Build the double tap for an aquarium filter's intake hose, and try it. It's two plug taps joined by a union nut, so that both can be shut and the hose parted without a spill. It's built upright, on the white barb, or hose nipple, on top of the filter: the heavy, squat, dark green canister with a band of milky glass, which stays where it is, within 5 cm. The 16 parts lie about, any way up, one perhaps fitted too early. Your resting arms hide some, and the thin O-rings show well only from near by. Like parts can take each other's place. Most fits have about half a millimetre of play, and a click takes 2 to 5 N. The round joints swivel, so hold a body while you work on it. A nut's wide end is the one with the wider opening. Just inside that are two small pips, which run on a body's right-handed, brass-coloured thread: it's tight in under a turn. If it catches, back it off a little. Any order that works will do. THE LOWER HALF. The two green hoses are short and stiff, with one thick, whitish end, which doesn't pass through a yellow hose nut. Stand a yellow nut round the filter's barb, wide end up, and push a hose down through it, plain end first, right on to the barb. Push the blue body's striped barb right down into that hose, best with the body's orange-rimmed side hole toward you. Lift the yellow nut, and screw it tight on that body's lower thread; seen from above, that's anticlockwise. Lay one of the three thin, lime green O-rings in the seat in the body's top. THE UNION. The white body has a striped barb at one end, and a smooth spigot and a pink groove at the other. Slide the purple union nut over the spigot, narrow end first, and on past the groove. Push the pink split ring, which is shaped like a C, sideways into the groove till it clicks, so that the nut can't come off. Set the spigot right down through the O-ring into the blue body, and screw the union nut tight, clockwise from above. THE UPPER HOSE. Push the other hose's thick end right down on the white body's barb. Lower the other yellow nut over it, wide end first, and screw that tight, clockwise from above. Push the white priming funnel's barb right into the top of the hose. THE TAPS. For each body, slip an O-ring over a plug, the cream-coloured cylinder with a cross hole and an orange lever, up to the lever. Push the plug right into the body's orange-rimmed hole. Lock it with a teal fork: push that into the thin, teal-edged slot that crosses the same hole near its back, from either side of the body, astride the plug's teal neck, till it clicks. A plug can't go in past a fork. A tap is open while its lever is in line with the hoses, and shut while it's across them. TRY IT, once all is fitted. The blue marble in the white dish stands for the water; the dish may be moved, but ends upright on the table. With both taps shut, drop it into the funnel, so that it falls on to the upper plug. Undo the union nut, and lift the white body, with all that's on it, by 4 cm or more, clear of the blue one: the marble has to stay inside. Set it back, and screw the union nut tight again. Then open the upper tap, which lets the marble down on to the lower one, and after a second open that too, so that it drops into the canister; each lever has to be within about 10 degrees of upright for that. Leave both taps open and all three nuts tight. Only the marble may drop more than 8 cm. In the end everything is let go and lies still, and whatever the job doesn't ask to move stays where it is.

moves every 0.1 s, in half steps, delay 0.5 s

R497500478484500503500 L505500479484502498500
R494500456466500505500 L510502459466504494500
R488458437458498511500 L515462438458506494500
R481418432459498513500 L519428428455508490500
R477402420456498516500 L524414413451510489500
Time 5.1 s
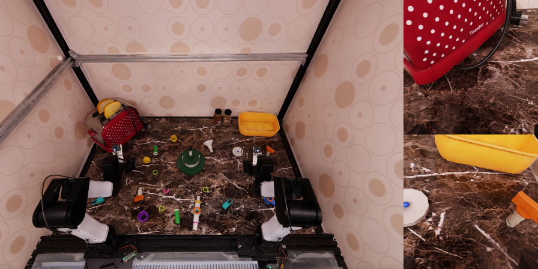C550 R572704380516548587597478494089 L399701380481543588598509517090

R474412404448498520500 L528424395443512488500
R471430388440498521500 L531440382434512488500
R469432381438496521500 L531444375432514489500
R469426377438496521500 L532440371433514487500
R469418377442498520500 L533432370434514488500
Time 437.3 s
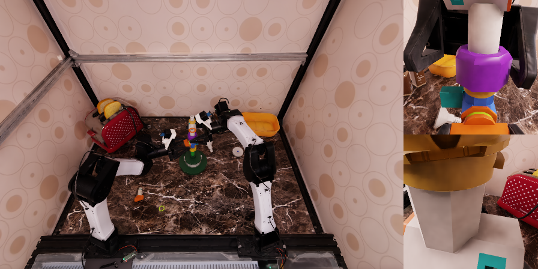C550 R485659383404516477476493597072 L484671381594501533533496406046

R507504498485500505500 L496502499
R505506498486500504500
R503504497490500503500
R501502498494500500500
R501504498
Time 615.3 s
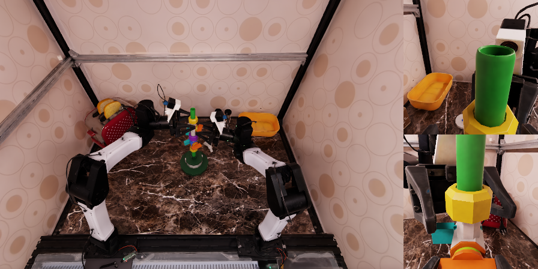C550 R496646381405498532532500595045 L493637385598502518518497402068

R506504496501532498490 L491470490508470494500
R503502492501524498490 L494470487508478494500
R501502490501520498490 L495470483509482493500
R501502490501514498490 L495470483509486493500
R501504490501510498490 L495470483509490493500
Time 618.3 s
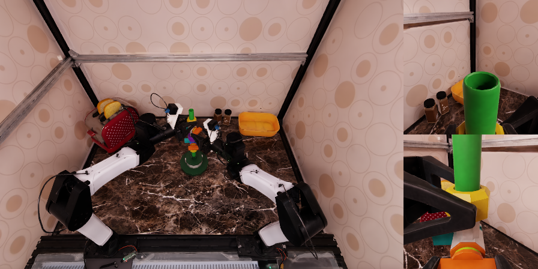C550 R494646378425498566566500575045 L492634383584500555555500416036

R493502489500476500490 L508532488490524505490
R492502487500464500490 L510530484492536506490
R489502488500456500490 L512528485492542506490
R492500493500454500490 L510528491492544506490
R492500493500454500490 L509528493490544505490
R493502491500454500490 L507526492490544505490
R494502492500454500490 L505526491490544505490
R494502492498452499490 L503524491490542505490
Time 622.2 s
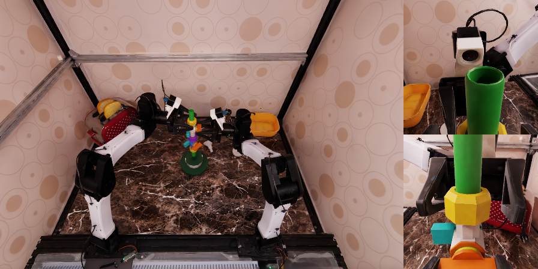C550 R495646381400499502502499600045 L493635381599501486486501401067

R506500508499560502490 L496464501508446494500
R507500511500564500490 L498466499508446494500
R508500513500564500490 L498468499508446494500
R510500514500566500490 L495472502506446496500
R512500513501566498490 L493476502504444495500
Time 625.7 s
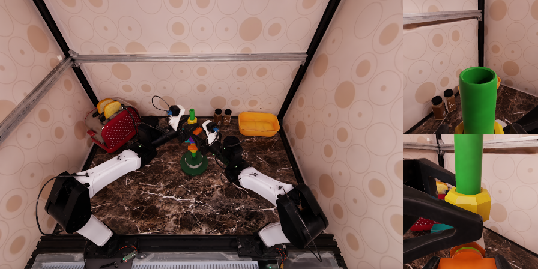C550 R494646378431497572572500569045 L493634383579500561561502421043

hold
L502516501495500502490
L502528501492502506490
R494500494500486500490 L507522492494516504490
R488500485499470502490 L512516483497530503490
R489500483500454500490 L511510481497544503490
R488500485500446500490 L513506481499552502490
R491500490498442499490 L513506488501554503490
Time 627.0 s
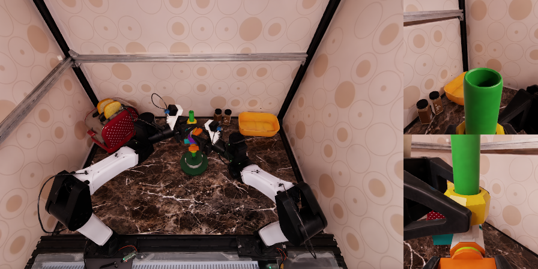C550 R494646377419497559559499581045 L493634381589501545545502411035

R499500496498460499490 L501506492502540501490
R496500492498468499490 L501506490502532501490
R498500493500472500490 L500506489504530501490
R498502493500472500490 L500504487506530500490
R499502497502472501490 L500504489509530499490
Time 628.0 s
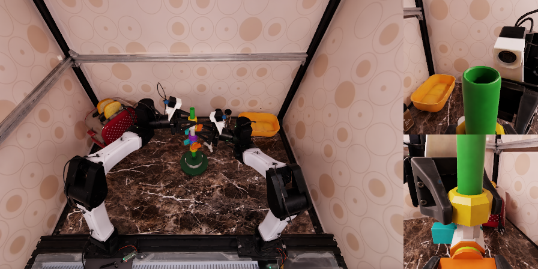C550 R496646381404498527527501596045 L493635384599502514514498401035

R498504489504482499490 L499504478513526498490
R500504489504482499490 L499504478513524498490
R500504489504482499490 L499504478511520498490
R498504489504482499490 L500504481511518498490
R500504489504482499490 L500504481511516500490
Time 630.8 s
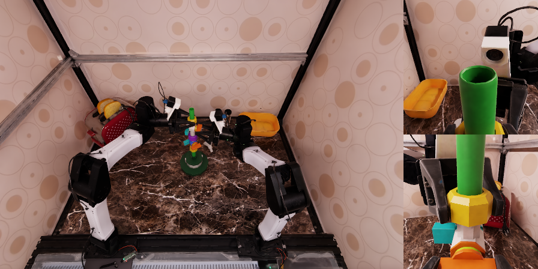C550 R495646381403498523523500597045 L493635383600501503503502400037

R501502496502486501490 L502502494
R501502496502486501490 L502502494
R501502496502486501490 L501502496
R501502496502488501490 L501502496
R501502496502488501490 L501502496
R501502496502488501490 L501502496
R501502496502488501490
R500502500502492501490 L502502501498496499490
R499502502502496501490 L502500505498490499490
R499502497 L502502501498490499490
R498504495 L503502499496490499490
R498504495 L503502499496490499525
L503502503496490501525
L504500512487484502516
R499502504 L504490531477474500500
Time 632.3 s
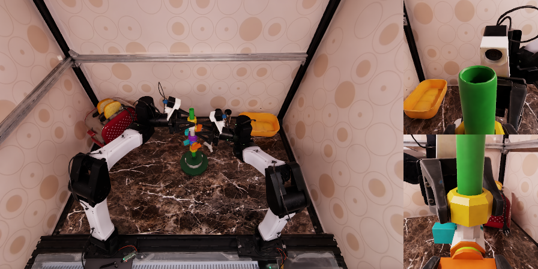C550 R495646381403498522522500597045 L493635383600501503503503400037

R500502506 L505490535470470500500
R502502507 L505492535470470500500
R502502507 L505492535470470500500
R500502506 L502492537472472501500
R500502506 L481492525478478501500
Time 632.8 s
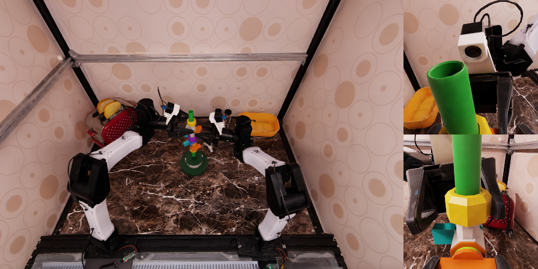C550 R495646379402498519520499598045 L493636378600500494494515401060

R501502504 L458494511483484500500
L428496517485486501500
R502502507 L408498527487488502500
R504502508498506499490 L422498528487490502500
L443500554487488502500
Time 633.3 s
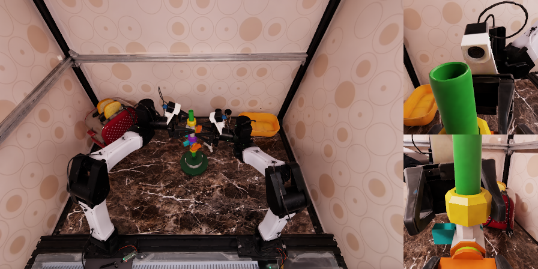C550 R495646379402498520520499598045 L493636378600500496496510401060

R498502495 L460504579487484502500
R496500494 L471504583489484500500
R496500494 L475512595491480501500
R498500495 L481518597489478500500
R502500505500512500490 L487516585489478500500
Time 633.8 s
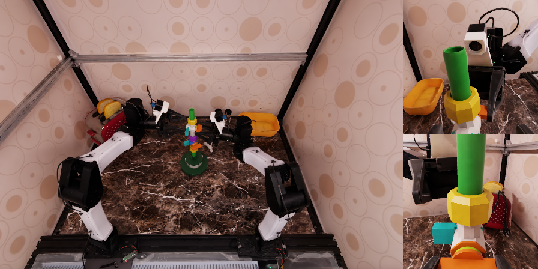C550 R495646380402497522522499598045 L482635378600500498498506400060

R506500513500528500490 L486514569489480500500
R508500513500542500490 L485514556489480500500
R507500511500550500490 L485512554489480500500
R509500512500556500490 L486514552489480500500
R511500510500558500490 L485516554489480502500
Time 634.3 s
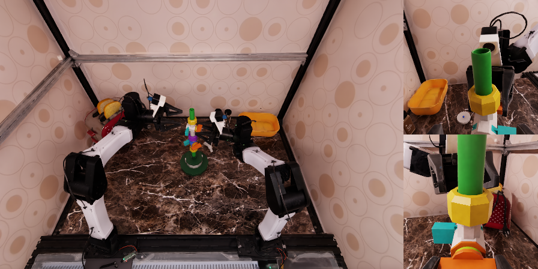C550 R495646381403497522522499597045 L479633386600500497497507400060

R511500510500558500490 L487514549489480500500
R513500511500558500490 L492510535491484501500
R516500510500558500490 L497506520496490501500
R518498508501560498490 L501502509
R518500508501560498490 L501500504
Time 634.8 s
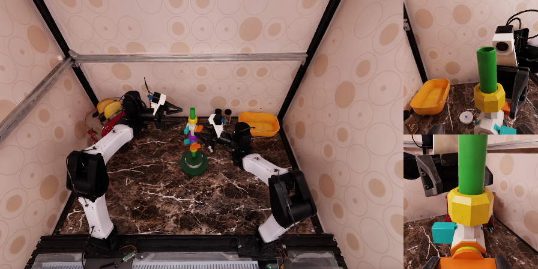C550 R495646380410497543543500590045 L479633388600500498498507400060

R519500507501560498490
R516500503500552500490
R512500502500544500490
R511500500500536500490
R513500500501526498490
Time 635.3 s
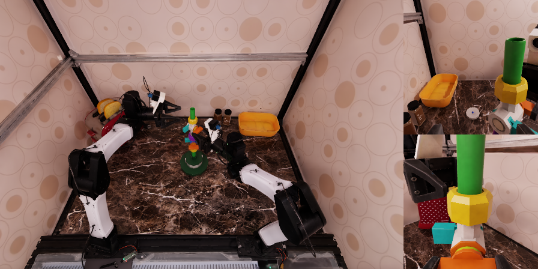C550 R494646379429498571571501571045 L477635393600501505505503400060

R507500498501518498490
R501500496501514498490
R496500492501510498490
R496500494501508498490
R497500497
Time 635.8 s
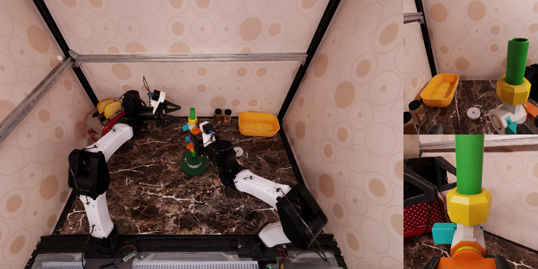C550 R493646378446498584584501554045 L477635393600501506506503400060

hold
hold
hold
hold
L525500483498498499500
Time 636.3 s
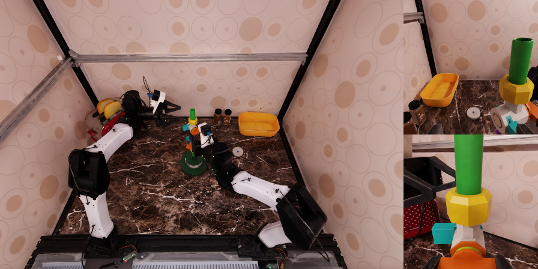C550 R493646377452498588588501548045 L477635394600501506506503400060

L550500467
L570500452496496499500
L565490448
L560470445504494495466
L557466446505492493466
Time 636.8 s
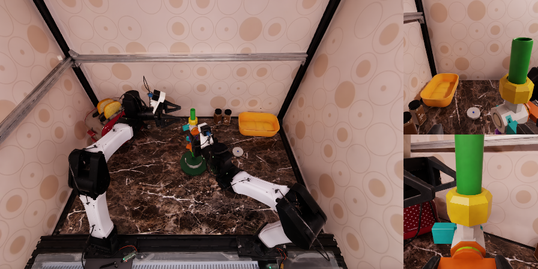C550 R493646377453498588588501547045 L477635394600501506506503400060

R494498498 L545468456506492494482
R493498495 L538468471508492494500
R491498495500494500490 L536470470510498495500
R489498494500492500514 L537470468510500495500
R489498494500492500513 L535470468510500495500
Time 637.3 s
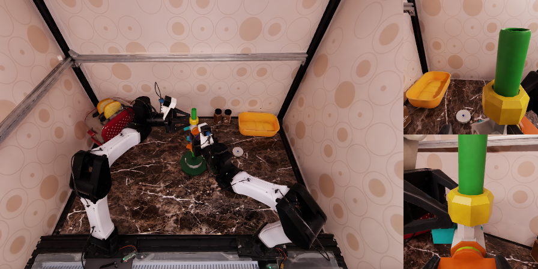C550 R494646377455498590590500545045 L488639387600502505505497400036

R487496493501492503510 L534470469508500494500
R496456492512494513500 L524474473508500496500
R500434494519498517500 L523474472508502496500
R503432497519500517500 L518474472508504496500
R507436498517502517500 L514474473508506496500
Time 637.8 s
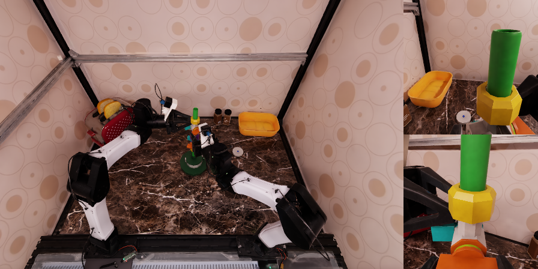C550 R494649378456502590590499544052 L490638386600502509509496401027

R507442498516502516500 L513474475508506496500
R512456489512502513500 L510476478508506496500
R517466481509504510500 L505476480508506496500
R524470468508502507518 L504476482508506496500
R525478458504500506518 L500478487508506496500
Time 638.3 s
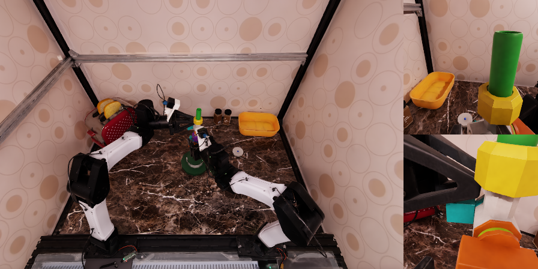C550 R492653377453507588588498547057 L492638386599502512512496401027

R534498457497498501509 L497480490508504496500
R541528461489498496500 L497480490508504496500
R553562470479496488500 L497480490508504496500
R561584477470496483500 L497480490507504498500
R569596486462498480500 L496482492507504498500
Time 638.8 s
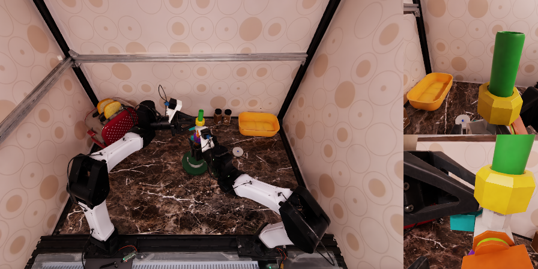C550 R495648374453502588588499547070 L494638385599502512512496401027

R567600485460496482500 L498482493505502498500
R549592487462496482500 L497488497
R548600489460496482500 L501518515495496502500
R553602493458496481500 L502540524487496506500
R553598493460496482500 L494556536480492508500
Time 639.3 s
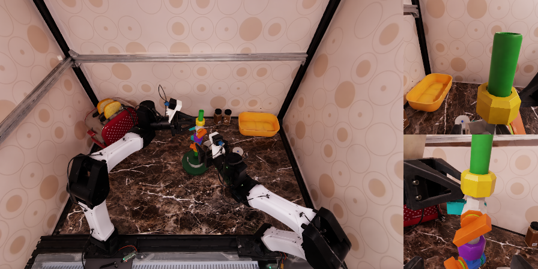C550 R507649366452504588588500548075 L494637384599501511511498401027

R556600505460500480500 L492554535480492508500
R552602510459500479500 L493554533480492508500
R546598514460502480500 L494548530482494509500
R537596528459504479500 L495548526482494509500
R527586539460504482500 L495546521483494507500
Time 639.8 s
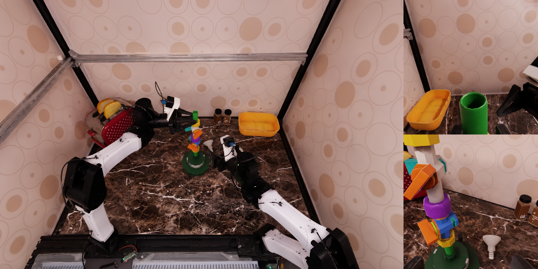C550 R520659366454522586588501547075 L494628379600495506506508401027

R520570545464504483500 L497542514483496507500
R511570548465504484500 L501540509483498505500
R502570554465506484500 L502540505485500505500
R497572556466506482500 L502540505485500505500
R494574559466508482500 L502540505485500505500
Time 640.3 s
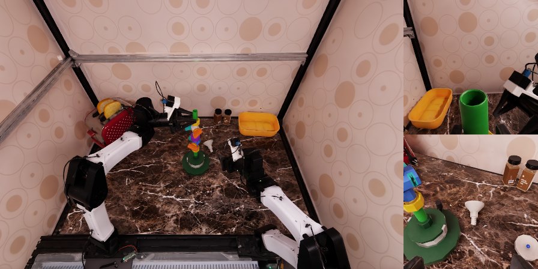C550 R528672369460542581590502543075 L494629381600496507508508401027

R490572558466508482500 L502540505485500505500
R487562549469508485500 L502540505485500505500
R479562548469506487500 L502540505485500505500
R477562547469506487500 L502540505485500505500
R484556535472506488500 L502540505485500505500
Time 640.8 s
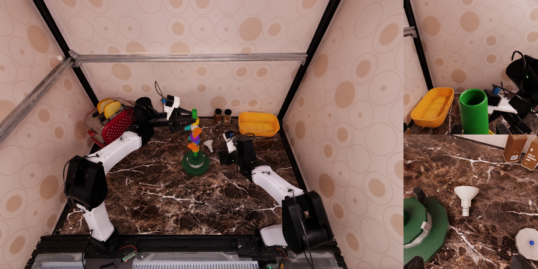C550 R528684381466560573591502541075 L494629381600496508508508401027

R483558530472508488500 L502540505485500505500
R481558529472508488500 L502540505485500505500
R485550524475506491500 L502540505485500505500
R486552523477506492500 L502540505485500505500
R490550516477506492500 L502540505485500505500
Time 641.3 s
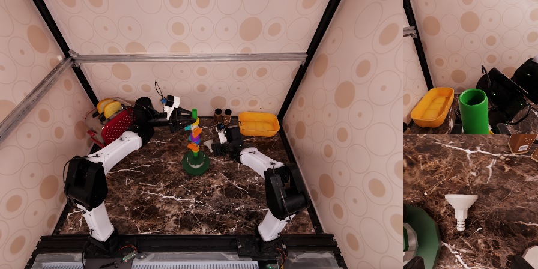C550 R522691394471570565592501540075 L494629381600496508508508401027

R488546517482506492500 L502540505485500505500
R488544515484504492500 L502540505485500505500
R493544508485504495500 L502540505485500505500
R495542509485504495500 L502540505485500505500
R497542508487504495500 L502540505485500505500
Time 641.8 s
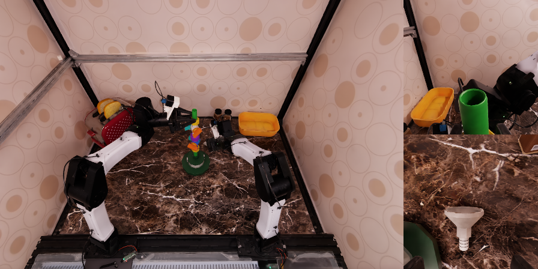C550 R517695402474576559592501539075 L494629381600496508508508401027

R496540505487504495500 L502540505485500505500
R499542502487504495500 L502540505485500505500
R499544502487504495500 L502540505485500505500
R501548503487504495500 L502540505485500505500
R502546501487504493500 L502540505485500505500
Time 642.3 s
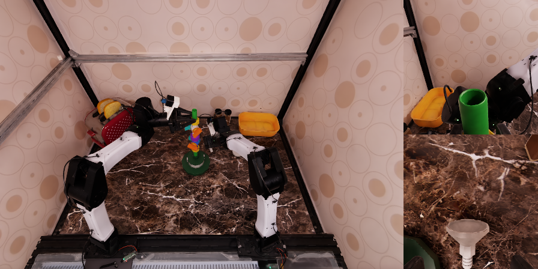C550 R513696407474577558592501540075 L494629381600496508508508401027

R503542499487504493500 L502540505485500505500
R503536497489504496500 L502540505485500505500
R506532496489504496500 L502540505485500505500
R506534496489504496500 L502540505485500505500
R506534496489504496500 L502540505485500505500
